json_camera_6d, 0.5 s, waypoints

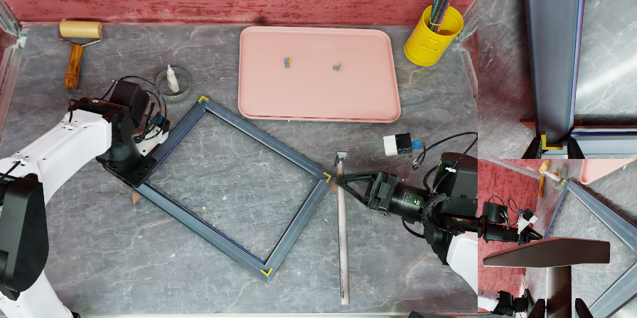R 196 43 755, -84 -27 46, 41 22 89, 20. L -214 37 858, -1 40 91, 82 52 -22, 19. Camera 836, 1 -40 -92
{"right": {"position": [0.196, 0.043, 0.755], "rotation": [0.345, -0.936, 0.075, 0.410, 0.222, 0.885], "gripper": 0.020}, "left": {"position": [-0.214, 0.037, 0.858], "rotation": [0.566, -0.751, 0.339, 0.824, 0.522, -0.219], "gripper": 0.019}}

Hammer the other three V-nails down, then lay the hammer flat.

{"right": {"position": [0.196, 0.043, 0.755], "rotation": [0.345, -0.936, 0.075, 0.409, 0.222, 0.885], "gripper": 0.000}, "left": {"position": [-0.218, 0.034, 0.861], "rotation": [0.559, -0.756, 0.342, 0.829, 0.514, -0.220], "gripper": 0.018}}
